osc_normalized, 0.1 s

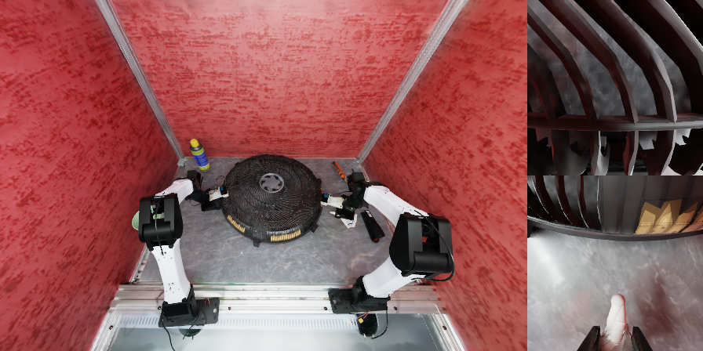R 323 -323 68, 11 11 -99, 89 -46 5, 20. L 430 251 15, 9 -49 -87, -98 -21 1, 27. Camera -25 52 797, 63 -4 -77, -6 -100 1

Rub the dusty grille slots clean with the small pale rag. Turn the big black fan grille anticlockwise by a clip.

[0.091, -0.026, 0.001, -0.024, 0.015, 0.038, 1.00, 0.000, 0.000, 0.000, 0.000, 0.000, 0.000, 0.78]
